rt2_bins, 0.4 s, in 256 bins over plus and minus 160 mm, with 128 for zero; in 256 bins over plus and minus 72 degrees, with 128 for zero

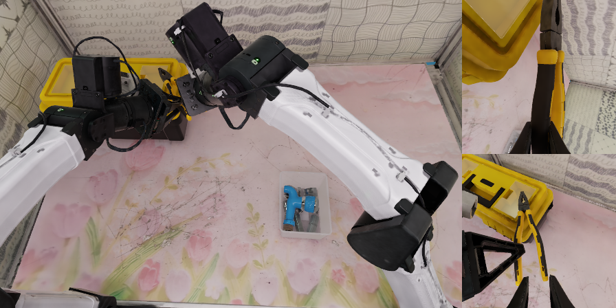R 394 108 277, 58 39 -71, 49 -87 -8, 24. L 410 169 218, 63 -51 -59, 37 -47 80, 18. Camera 6 4 703, 50 8 -86, 4 -100 -7

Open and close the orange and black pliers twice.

0 127 127 127 128 128 128 188 155 159 131 128 128 156 255
